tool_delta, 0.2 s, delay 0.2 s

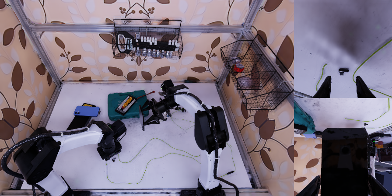R -13 717 477, -84 48 -23, 27 0 -96, 71. L -172 854 337, 0 100 0, 81 1 59, 37. Camera 895, 0 77 64, 100 -1 0

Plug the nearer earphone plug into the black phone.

R500500500500500500479 L497498523501500505499
